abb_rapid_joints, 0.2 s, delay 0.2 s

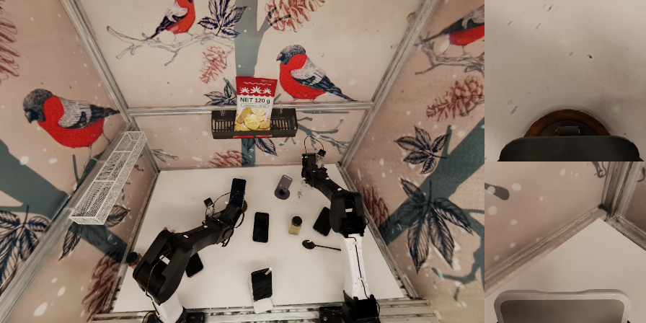R joints 4 143 115 -9 37 26, 645 -365 96, 66 -57 -48, -65 -76 0, 66. L joints -33 102 55 -17 -42 -54, 373 195 70, 64 38 -67, 52 -86 0, 67. Camera -59 63 893, 69 -1 -72, -3 -100 -1
T_ROB_R: MoveAbsJ [4.0,142.9,115.3,-9.2,37.3,25.6], vmax, fine, tool0;
T_ROB_R: g_MoveTo 65.9;
T_ROB_L: MoveAbsJ [-32.8,102.0,55.1,-16.9,-41.6,-54.5], vmax, fine, tool0;
T_ROB_L: g_MoveTo 67.5;

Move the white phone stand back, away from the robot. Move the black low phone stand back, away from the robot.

T_ROB_R: MoveAbsJ [4.0,142.9,115.3,-9.1,37.3,25.6], vmax, fine, tool0;
T_ROB_R: g_MoveTo 93.0;
T_ROB_L: MoveAbsJ [-32.9,102.0,55.1,-17.0,-41.5,-54.5], vmax, fine, tool0;
T_ROB_L: g_MoveTo 92.9;
